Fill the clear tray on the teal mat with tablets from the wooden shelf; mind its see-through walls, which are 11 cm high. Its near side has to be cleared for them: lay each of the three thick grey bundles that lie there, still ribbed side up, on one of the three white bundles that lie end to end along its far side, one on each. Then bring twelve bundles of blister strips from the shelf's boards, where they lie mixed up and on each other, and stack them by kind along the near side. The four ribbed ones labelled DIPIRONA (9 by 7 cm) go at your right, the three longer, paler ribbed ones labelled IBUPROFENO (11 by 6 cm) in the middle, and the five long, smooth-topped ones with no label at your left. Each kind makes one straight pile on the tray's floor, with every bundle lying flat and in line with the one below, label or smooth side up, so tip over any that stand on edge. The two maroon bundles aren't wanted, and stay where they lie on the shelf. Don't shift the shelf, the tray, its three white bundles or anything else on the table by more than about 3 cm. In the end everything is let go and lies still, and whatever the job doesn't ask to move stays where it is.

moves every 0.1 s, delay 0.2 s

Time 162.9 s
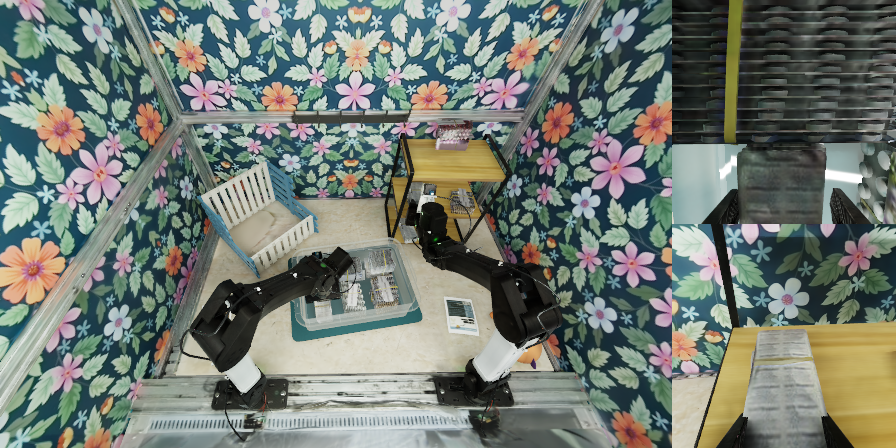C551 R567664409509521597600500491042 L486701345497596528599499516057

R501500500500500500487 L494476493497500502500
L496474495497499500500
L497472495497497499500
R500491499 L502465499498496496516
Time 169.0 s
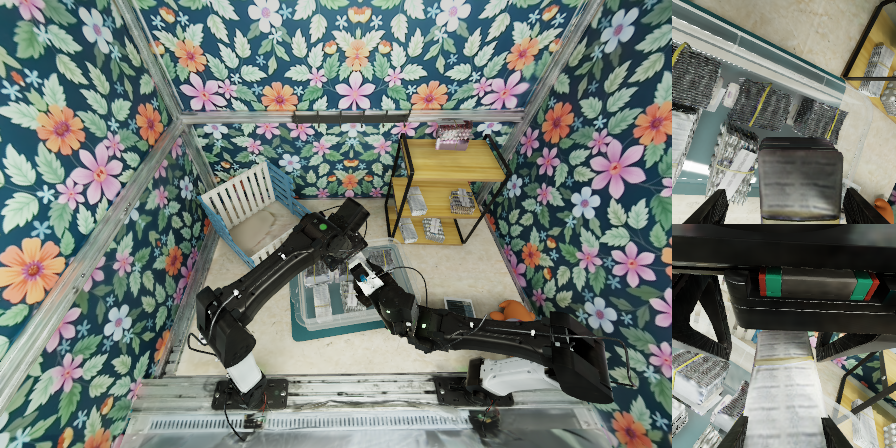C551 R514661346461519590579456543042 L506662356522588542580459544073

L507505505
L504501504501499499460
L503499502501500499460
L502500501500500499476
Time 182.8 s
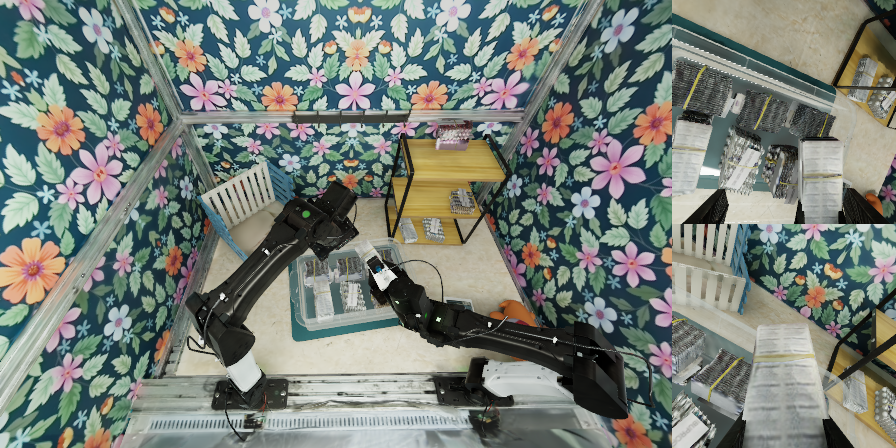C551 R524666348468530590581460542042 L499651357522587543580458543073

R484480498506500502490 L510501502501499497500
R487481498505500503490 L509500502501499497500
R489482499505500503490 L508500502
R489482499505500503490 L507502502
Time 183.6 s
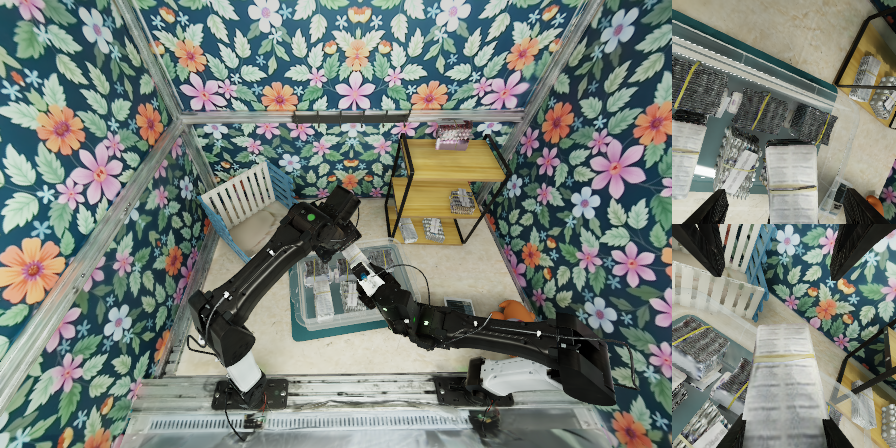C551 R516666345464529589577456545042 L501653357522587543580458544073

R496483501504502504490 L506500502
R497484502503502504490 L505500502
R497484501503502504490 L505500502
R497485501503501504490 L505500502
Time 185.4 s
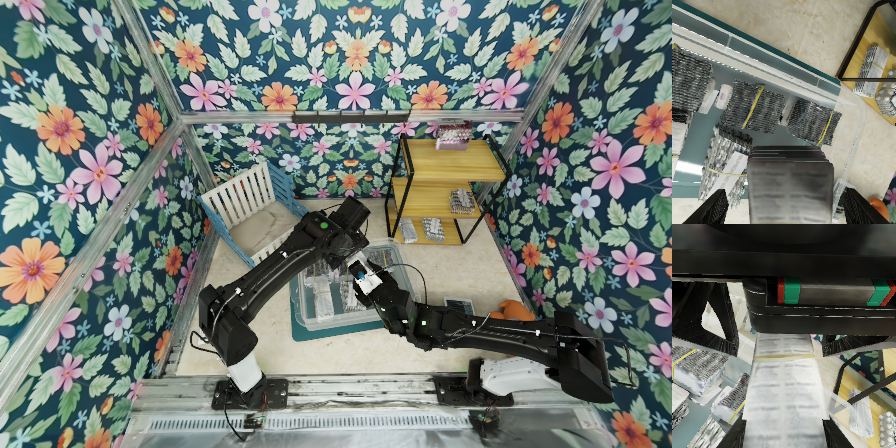C551 R514661345465525590579456543042 L507662357524587543579457544073

L502502502501499500460
L501502501501499500460
L500503500500500500476
L500503500500500500490
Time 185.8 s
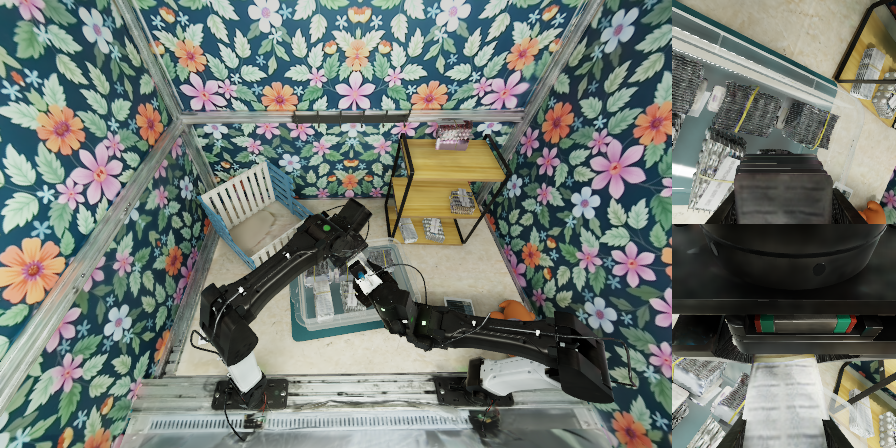C551 R514661345465524591579456542042 L508663358524587544579456544041

L500503500500500500490
L500502500500500500490
R498500499500499500526
R498499499500499501526
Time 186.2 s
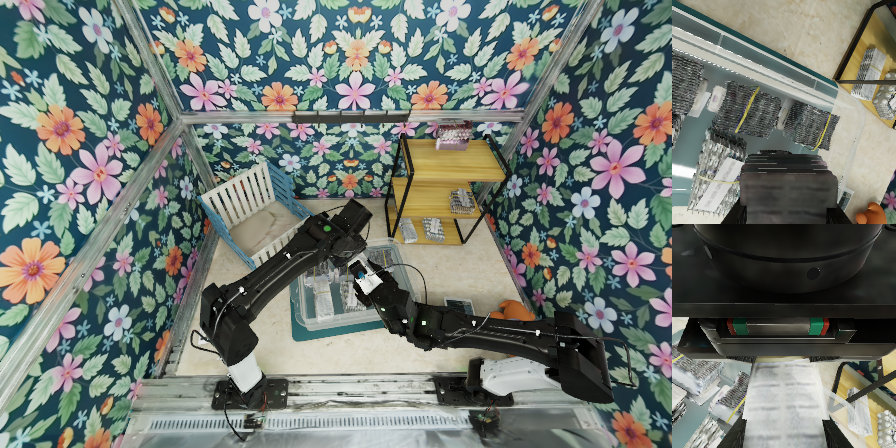C551 R514662346466525591579456542042 L508663358524587544578456544041

R499499499500499501518
L500497500
L500497501
R501502500 L500497501
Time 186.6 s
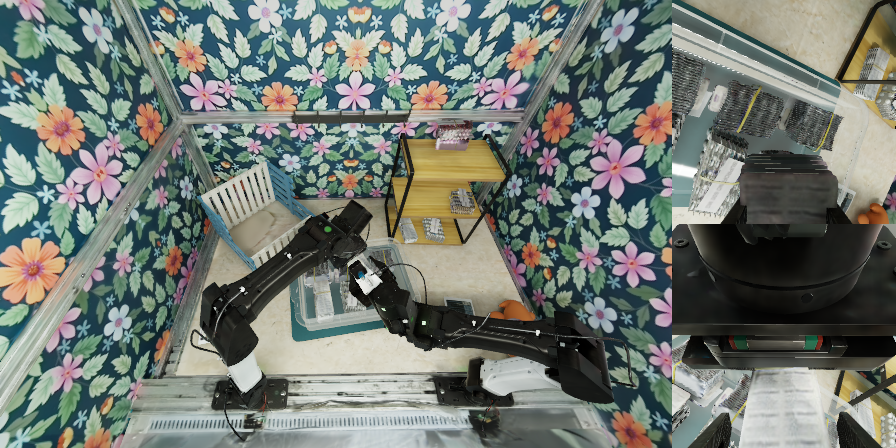C551 R514661345464524590579457543066 L508664358523587544579457544041

R509502487 L496496506
R516502474 L492496511
R517503475 L493496511
R530508484498505499500 L495496513500501501490
R541515494497509500500 L500496514499502502490
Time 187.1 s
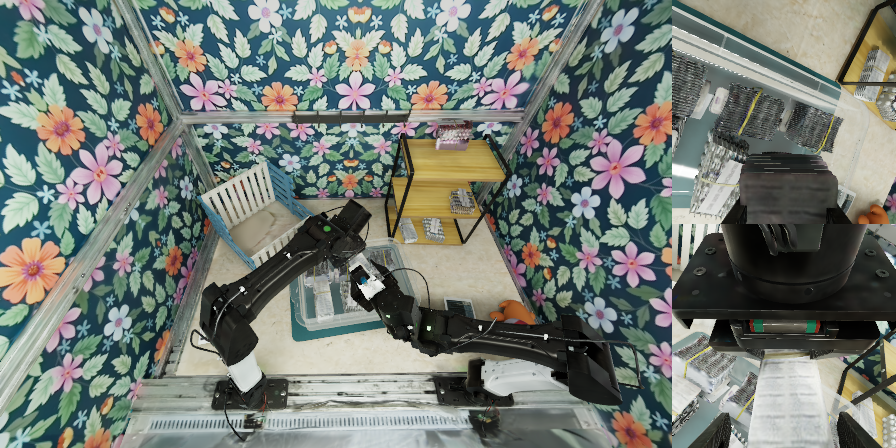C551 R515659339460522589578458546066 L506664360522587544578457545041

R537519497497508498500 L501497510499502502490
R538516504497509500500 L496501505497503503490
R540514512497510501500 L492503499496504504490
R547516517497511502500 L491503498496505505490
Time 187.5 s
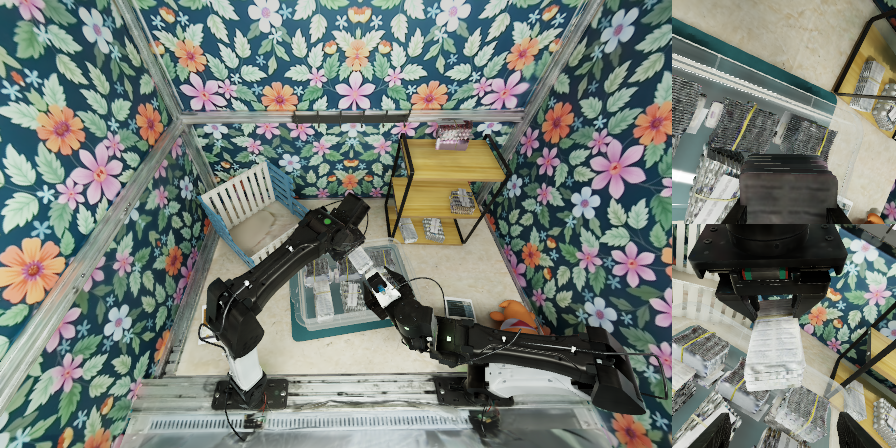C551 R524660336463522590581460543066 L506664364521587545579458544041

R536514512497508501500 L493502498497504504490
R532513513497506502525 L493504496496505505490
R531514515496506503525 L491505494496506505490
R539516520496507504513 L489506493496506506490
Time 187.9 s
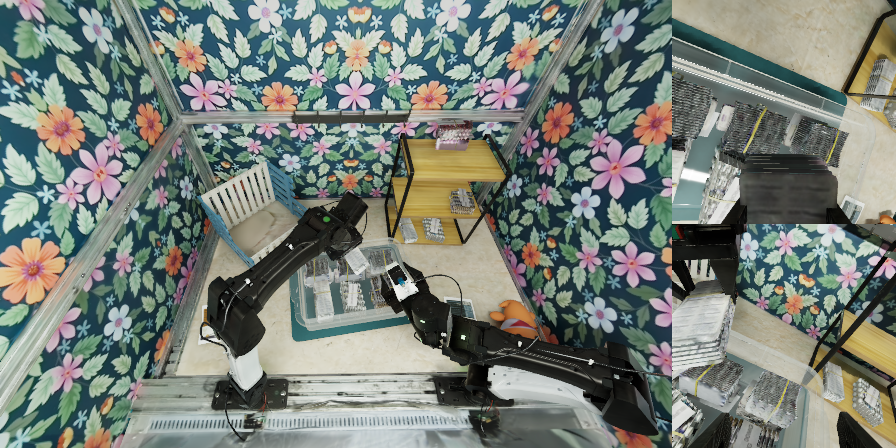C551 R536660341472520594587464534078 L504665363519589542582462543041

R530513514497505503500 L490505494496505505490
R527512514497504504500 L488508491495506506490
R526511517497504505500 L486510488495506507490
R534511522497507507500 L484512486494507508490
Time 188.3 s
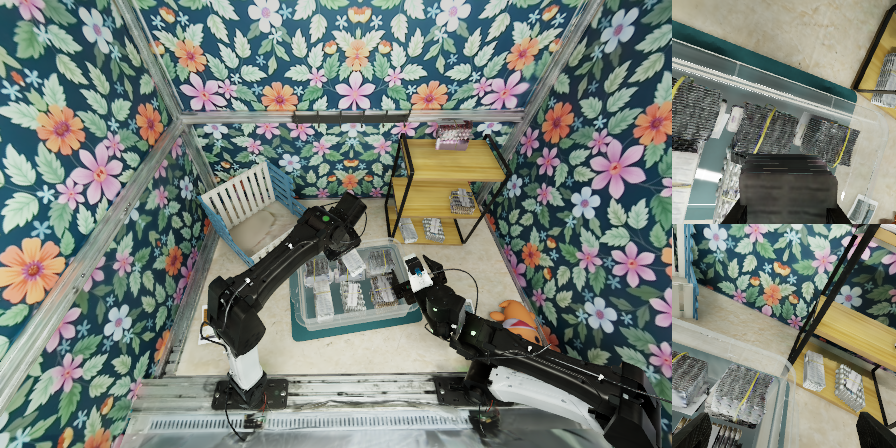C551 R548662347479521596591468527090 L503666363517590540585466540041

R525509516498505506500 L485510487495506507490
R522507516499504507500 L484506487496506506490
R524506518500504508500 L483506486496506507490
R533507524500507509500 L481506483496507507490
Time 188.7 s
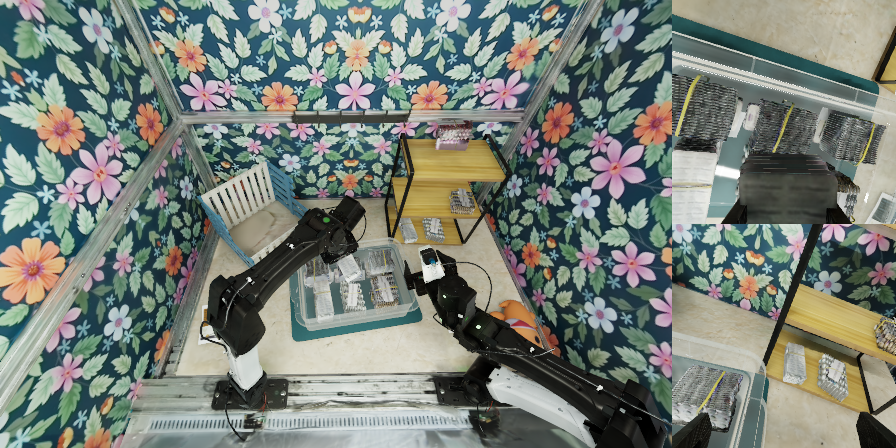C551 R558664354486521597594473519090 L500670361513593536589474537041

R524508518499505507500 L483501485498506506490
R521508518500504508500 L482500484498506506490
R522507520500504508500 L482500485499506506490
R532508525501507509500 L480504483498507508490
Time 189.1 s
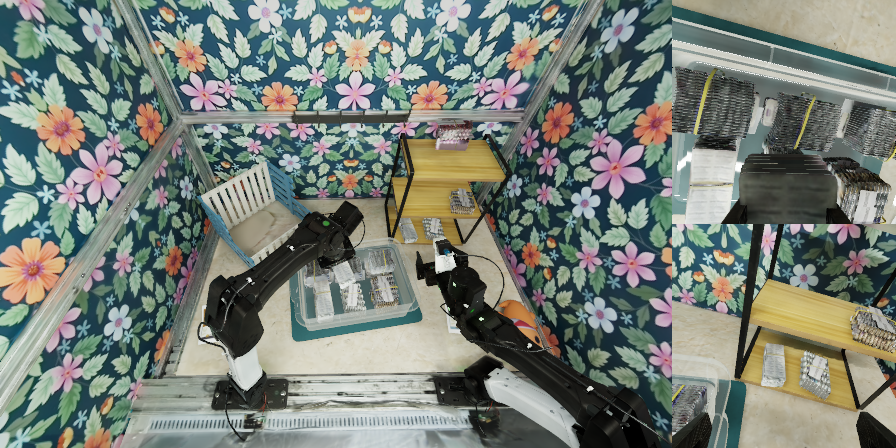C551 R568664361494520598597479510090 L497674357509594532592480533041

R524507519500505508500 L482502485498506507490
R522503520502504508500 L483503486499506507490
R523501522503504509500 L483504485499506507490
R531501527503506509500 L482506483499507507490
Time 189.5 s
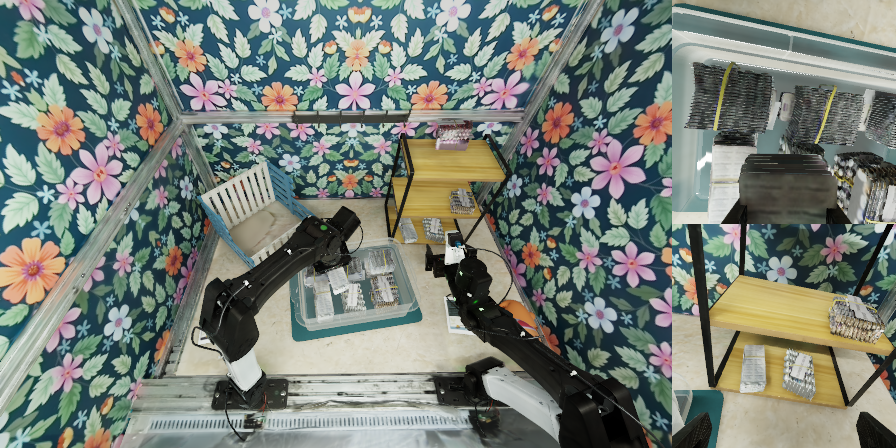C551 R578666367501520598599484502090 L494676354505595530595486528040

R524497522503505508500 L486502487499505505490
R522490524505504508500 L487502489500506505490
R524488527506504507500 L488504489500506505490
R531492531506506507500 L486507487500506506490
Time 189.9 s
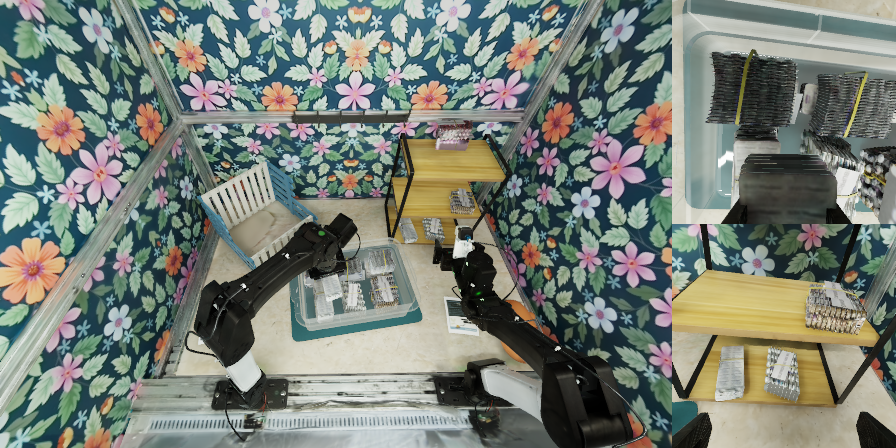C551 R587669374507521598599490495090 L490680351501596527597492524040

R525495524504505506500 L489504489501505505490
R520494524505503506500 L491504492501505504490
R518492524505502506500 L492505493501504503490
R520493526504503505500 L492506493501504503490
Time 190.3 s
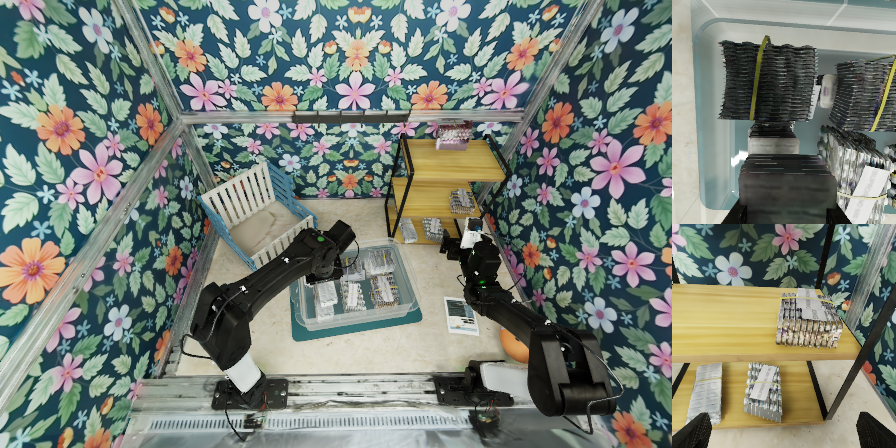C551 R596669382513519597599494488090 L487684348497597526598497520040

R519496522503503504500 L492505494501503502490
R514496517503502504500 L494501495502503502490
R509498515502501503500 L496502497502502501490
R507498514502500503500 L497503497
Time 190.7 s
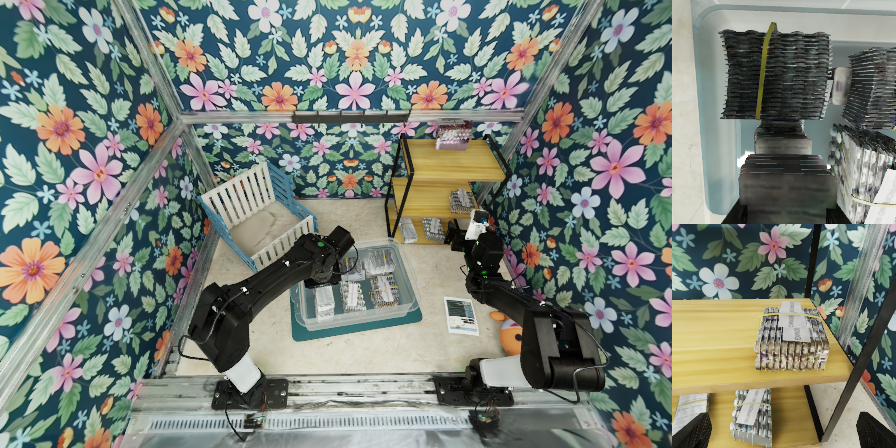C551 R602668389515517597599498485090 L486688347496597525598500518040

R505498514 L497505497
R505499512 L497504497
R505500512 L497504498
R505500511 L497504498
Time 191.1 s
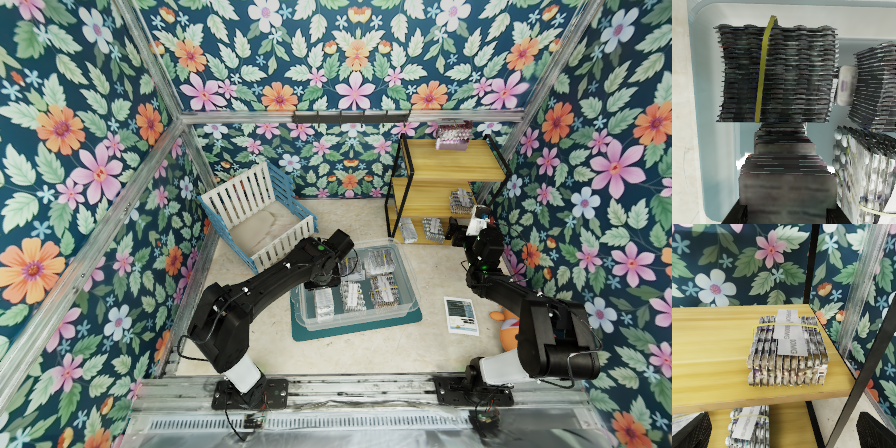C551 R602667392515516598599499485090 L485691346495597526598500518040

R505501512 L497504498
R505501508 L497501497
R505501506 L497498498
R505502504 L497497497
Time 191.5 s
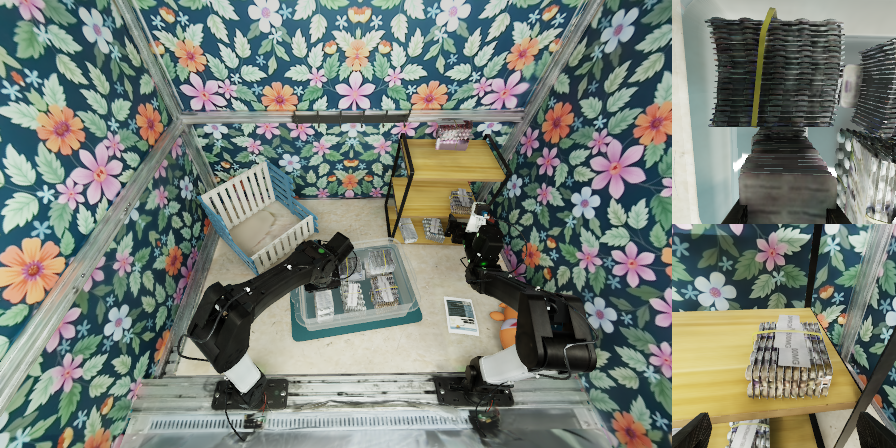C551 R603667395514515598599499486090 L486693346496596526598499518040

R505502503 L496497497
R504502503 L496497496
R504502503 L496497496
R503501503 L496497496
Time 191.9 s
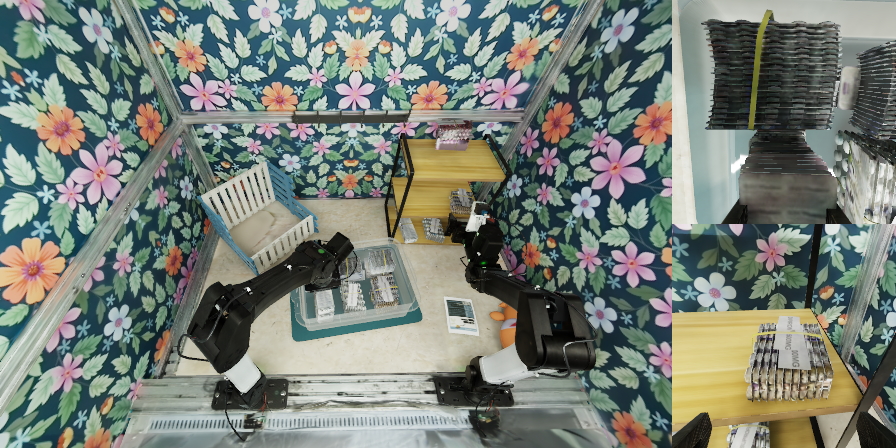C551 R603667395514515598599499486090 L486693347496596527598499518040

R502500502 L497497497
L497498497
L497500497
L498501498
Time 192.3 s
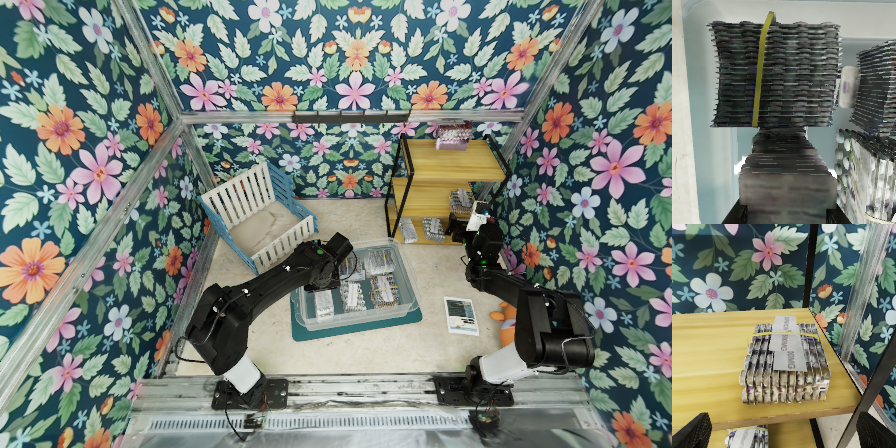C551 R604667396515515598599501485090 L485692346496596528599499517040

hold
hold
hold
hold
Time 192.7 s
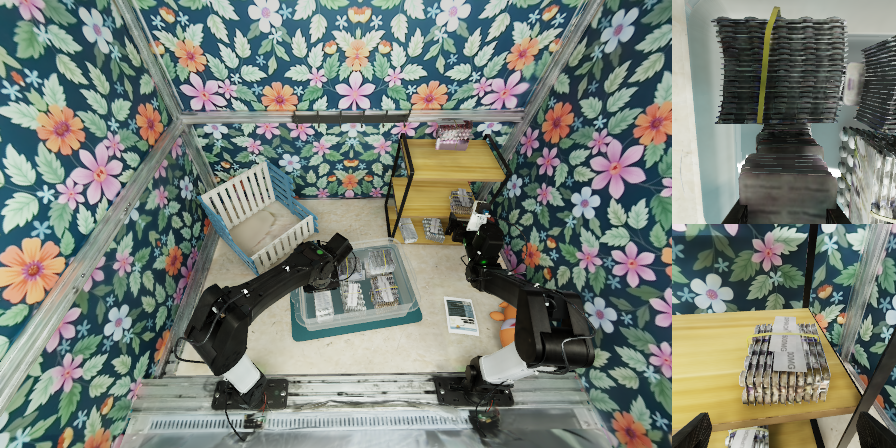C551 R604667396515515598599501485090 L485692346495596527599500516040

R501501506 L501504500
R502501512 L501508500
R504501522 L501509501
R505501525 L502508503
R503500520 L504505504
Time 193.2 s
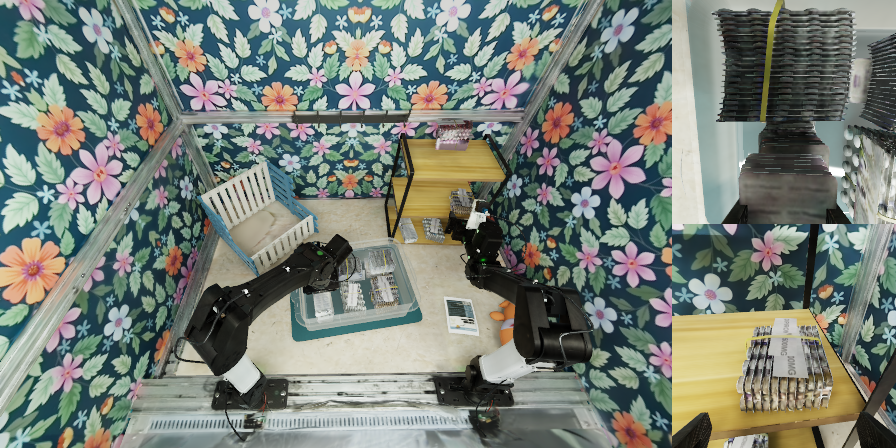C551 R604668399515516598599501485090 L484694345494597525599502516040

R502500516500500499492 L504503505
R501500513500500499492 L504502504
R501501514499500499495 L504502504
R501502512 L503502504
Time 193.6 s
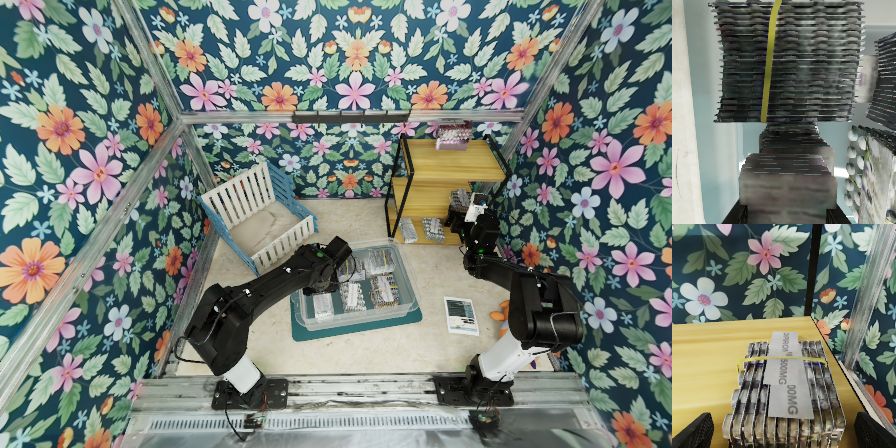C551 R605667406515515598599501485083 L484695345494596526599501516040

R501503510 L503502504
R501505508 L503503503
R501508508 L502503502
R501509505497500500500 L501503501
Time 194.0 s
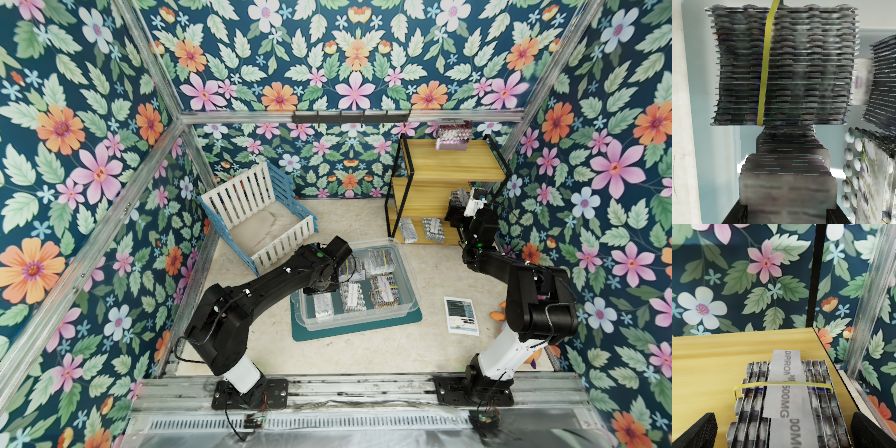C551 R606666410515513598599501485083 L485695346495596527599500516040

R499510502497500500500 L500503500
R497511500497500499500 L500502500
R497510500 L500502500499500500518
R497509499 L500502500499500500518
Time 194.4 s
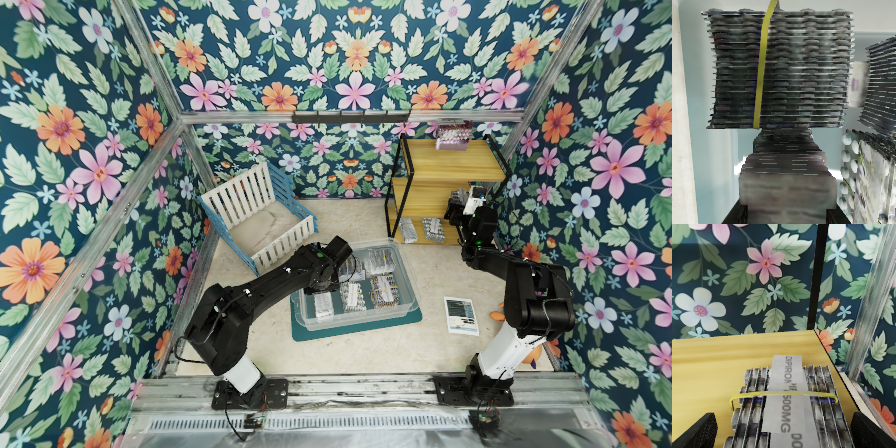C551 R606667412515514598599501485083 L485695346496596527599500516040

R499507499 L500502500499500500513
R499506499 L499502499
R498506499
R498506499
